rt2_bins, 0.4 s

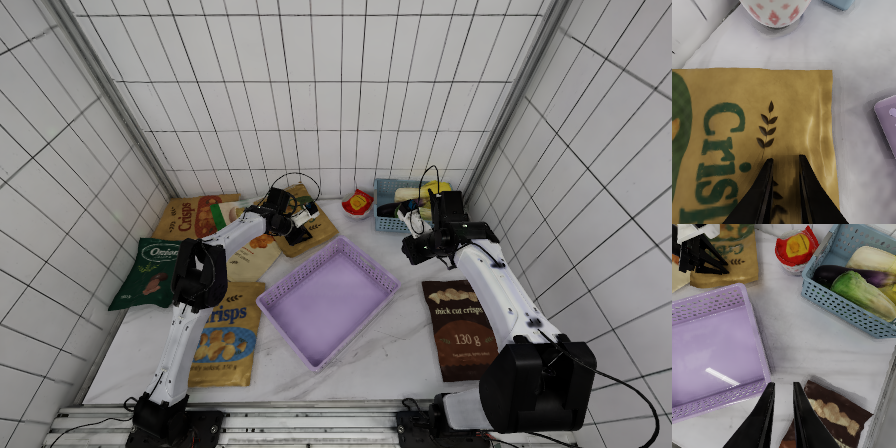R 376 -256 195, 50 25 -83, 43 -90 -1, 21. L 555 43 29, 33 -52 -79, -86 -52 -1, 21. Camera -54 -65 801, 65 0 -76, 0 -100 0

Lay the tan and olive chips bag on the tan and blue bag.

0 128 128 128 128 128 128 197 128 128 126 128 128 128 196
